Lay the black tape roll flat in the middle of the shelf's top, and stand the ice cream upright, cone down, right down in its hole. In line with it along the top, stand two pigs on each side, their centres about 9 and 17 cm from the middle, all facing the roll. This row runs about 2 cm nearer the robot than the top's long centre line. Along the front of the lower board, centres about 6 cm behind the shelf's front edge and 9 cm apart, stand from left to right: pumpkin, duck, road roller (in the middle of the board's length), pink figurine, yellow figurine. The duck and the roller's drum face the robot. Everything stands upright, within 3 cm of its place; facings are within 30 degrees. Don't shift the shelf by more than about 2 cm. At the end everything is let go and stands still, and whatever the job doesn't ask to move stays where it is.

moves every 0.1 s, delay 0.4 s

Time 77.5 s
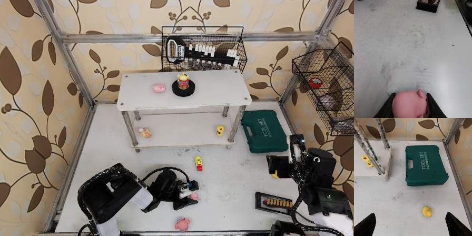C550 R593668344500557582600500500093 L516719324583555509512499401039

L500450500511500487500
L493468503503495497500
L485488508493490506500
L477484519489483511500
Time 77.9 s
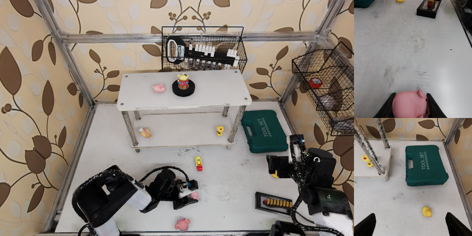C550 R593668344500557582600500500093 L517712325586549512512504401039

L473470529488477511500
L473446536493474507500
L473437537495473504500
L469438535495472503500
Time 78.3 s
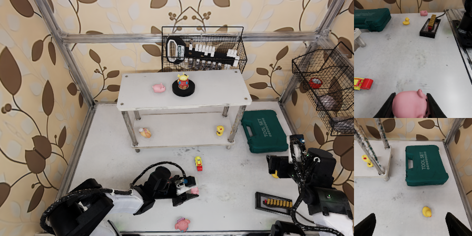C550 R593668344500557582600500500093 L514701327587546519519506402039

L466441534494472503500
L462440533495471503500
L460437533496470502500
L456437533497469501500
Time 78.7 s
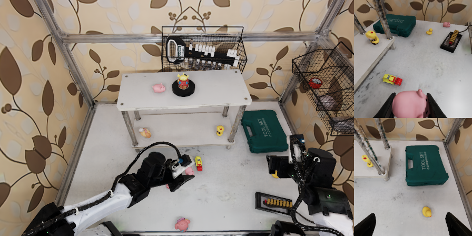C550 R593668344500557582600500500093 L509680338581544538540507409039

L453438534497468500500
L449442537497466500500
L448447541496465500500
L446458549494463500500
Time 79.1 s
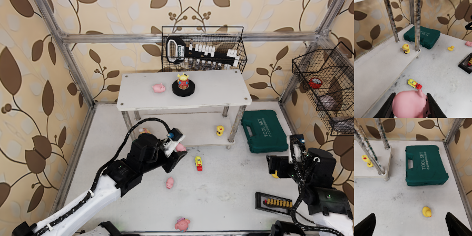C550 R593668344500557582600500500093 L501655349568543559563506423039

L445465554493462500500
L445478560492462499500
L447486563492464499500
L452500560492468499500
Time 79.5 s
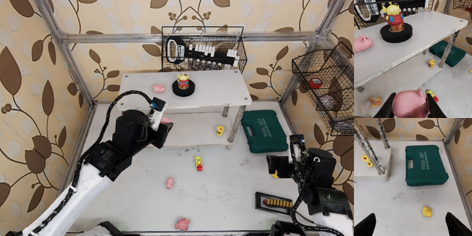C550 R593668344500557582600500500093 L487631361547539579585504447039

L458507555492471499500
L468512545492478499500
L475511538494482499500
L482515524495488501500
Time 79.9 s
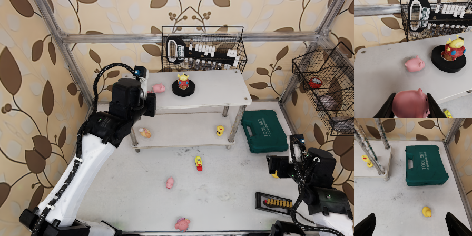C550 R593668344500557582600500500093 L472621381517542589598500482039

L487519514494492502500
L491514506496495502500
L493509504497497501500
L494505504499497501500
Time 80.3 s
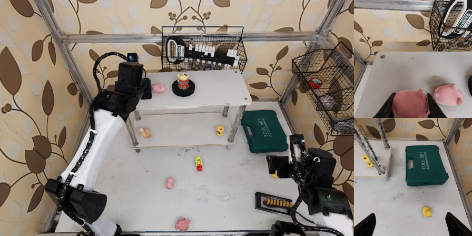C550 R593668344500557582600500500093 L463624397498548588600498503039

L494505504499497501500
L495505504499498501500
L495505503499498501500
L495504503
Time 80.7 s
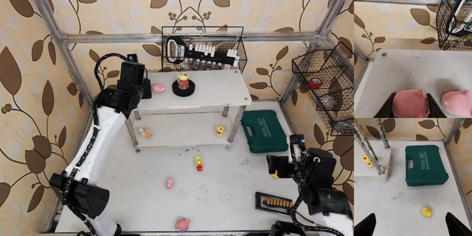C550 R593668344500557582600500500093 L462627398495551586600498506039

L497504503
L499504502
L500502501
hold
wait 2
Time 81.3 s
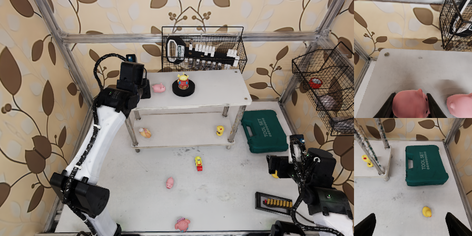C550 R593668344500557582600500500093 L460628399494551586600499508039

L500507499498500501500
L500514498496500502500
L500517498496500502500
L500517498495500502500
L500510498497500501527
L500504498499500500527
L501504499499500500516
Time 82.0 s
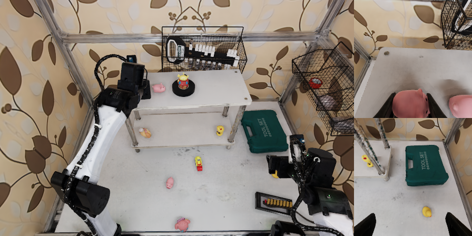C550 R593668344500557582600500500093 L460630399493553585600500508039

L501504499
L501503499
L501503498
R485502503501492500500 L501488499503500499500
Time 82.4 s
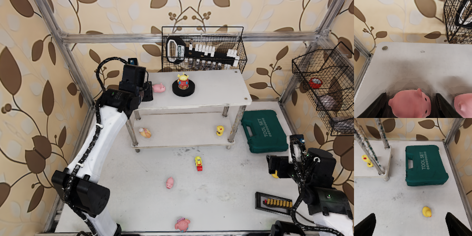C550 R593668344500557582600500500093 L460632399492555583600501509065

R470503507502483500500 L501473499507501498500
R449506510504473500495 L501459499510501497500
R435510512504465500495 L501446499513501496500
R424514511504461500481 L496458485511504497500
R420515510505459500484 L492480472506507499500
R416515507506459501483 L484499450501511501500
R416514504508460502490 L480496435503515500500
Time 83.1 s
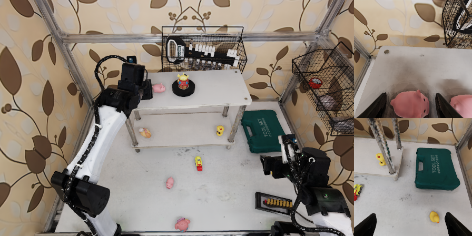C550 R584669345486556582599500517090 L460627399493551586600499509065

R415513500509461503495 L476494428506516499500
R416512498510462504500 L476496428508516499500
R416512495509463506500 L477509438507514500500
R417511493510464507500 L479523446505513502500
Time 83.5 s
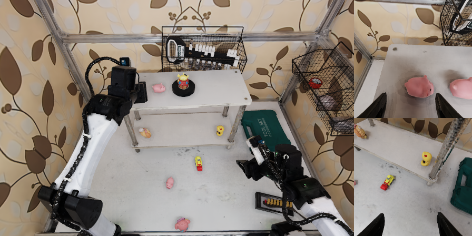C550 R555677347450556566580500561065 L454628387497552586600499504065

R419514490509466508500 L480538456502510503500
R421514488508467509500 L481546462501508503500
R427510490508471509500 L483548470500506503500
R432506493507474510500 L485548475500504503500
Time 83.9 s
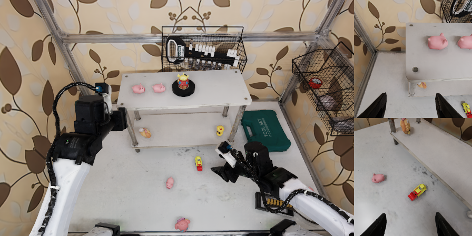C550 R529687346428555542551501586064 L441633363503549587600498498065

R442504496507479510500 L489541481500504503500
R451507497505483508500 L492537485500503502500
R464511496503488506500 L494528489500503501500
R474514495501491503500 L496524491500502501500
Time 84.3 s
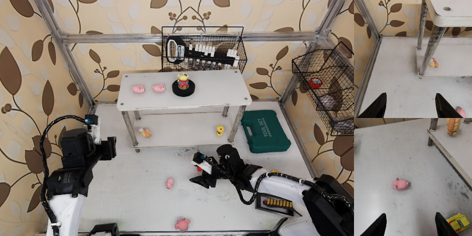C550 R510698342418554521526502597064 L432651351501555584600499500065

R484509495501494502500 L500509496502503501500
R490502497501496502500 L503498500504504501500
R492496498502496503500 L505490503505505501500
R493496498502497503500 L505489503505505501500
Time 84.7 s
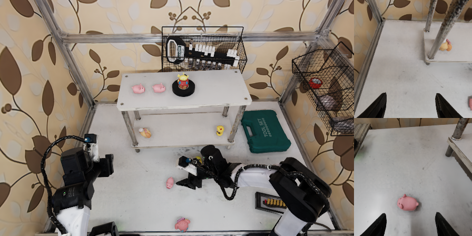C550 R496704341414550509512501599064 L427668344498561579600499504065

R494497497501497502500 L505490503505504501500
R495498497501497501500 L504490503505504501500
R495500497 L503491503504503501500
R497500498 L503493502503502500500
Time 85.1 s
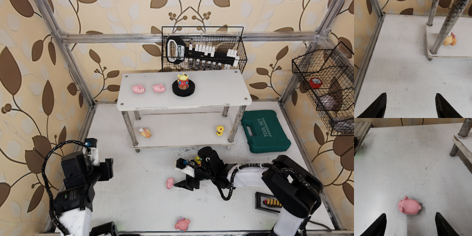C550 R495705341413549508510501599064 L427672343497562578600499504065

R499502498 L502496502
L501497501
L500498501
hold
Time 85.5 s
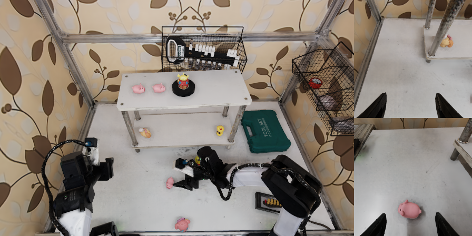C550 R493705340412548507508500600064 L427670343499560580600500501065

hold
hold
R493507503501501502500
R485513507503502504500
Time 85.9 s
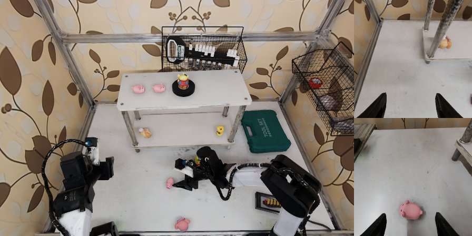C550 R493705340412548506507500600064 L428669344500559581600500501065

R482524506502502503500
R482528506501502502500
R485524506501502501500
R487521506500503500500
R493509506501503501495
R497499506501503501495
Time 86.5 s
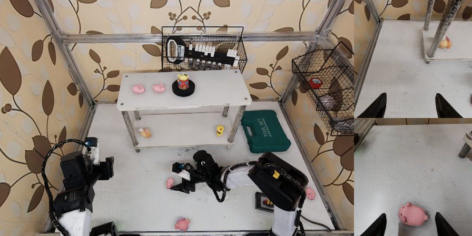C550 R489713339412548504505500600064 L428669344500559581600500501065

R500496506500503501494
R501497505500504500494
R501497505500504500494
R501497506500503500494
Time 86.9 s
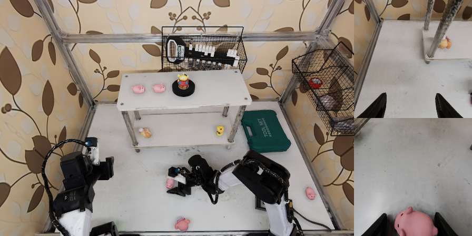C550 R486720339412548503504501600060 L428669344500559581600500501065

R501497505500503500494
R501497505500503500494
R501497505500503500494
R501497504500502500494
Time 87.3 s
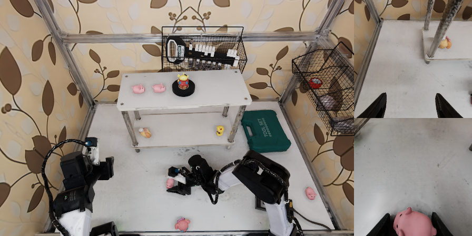C550 R486720339412548504504501600053 L428669344500559581600500501065

R501496503500502500494
R500496502501501501494
R500497501500500501494
R500497501501500501494
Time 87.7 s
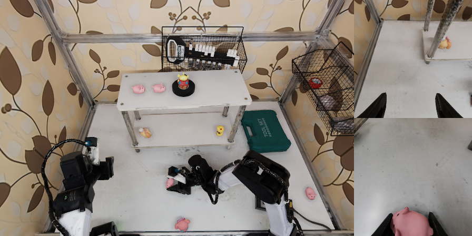C550 R486720339413548505506501600043 L428669344500559581600500501065

R500497500501500501494
R499497499501500501495
R500497500501500501495
R500485500502500503507
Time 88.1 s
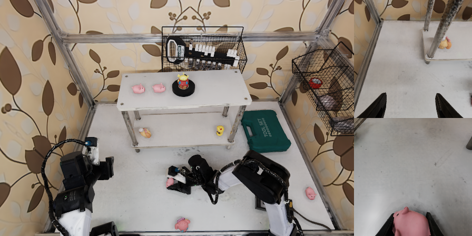C550 R486720340413549506507501600038 L428669344500559581600500501065

R501473500504500505500
R505457502504504503500
R510449504502508501500
R517448509497515495500
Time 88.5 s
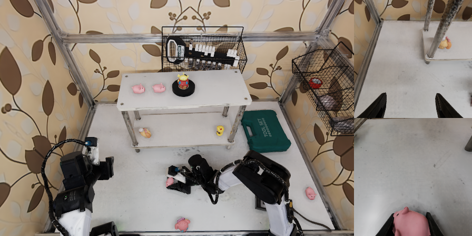C550 R486719340412548506507500600038 L428669344500559581600500501065

R524455512492520490500
R525455515491523489500
R524449518492523491500
R525444519494524493500
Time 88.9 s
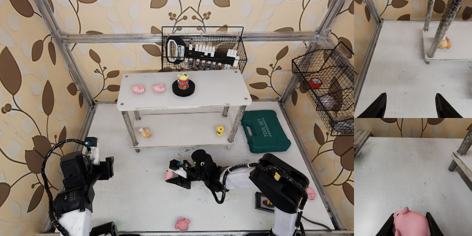C550 R486701342409540513512494599038 L428669344500559581600500501065

R526442519494524494500
R529443519495525495500
R531443521496526496500
R535446524496527496500
